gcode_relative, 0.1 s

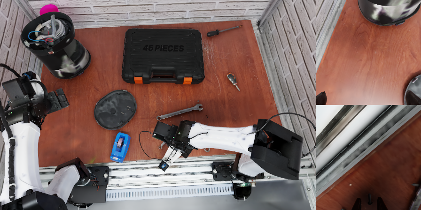R 102 -75 20, 0 0 -100, 64 77 0, 19. L 269 404 165, 53 18 -83, 34 -94 1, 94. Camera -21 19 856, 35 -2 -94, -4 -100 1

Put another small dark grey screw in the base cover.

T1 G91 G1 X0.1 Y0.3 Z0.0 A0.0 B0.0 C0.0 S19.5
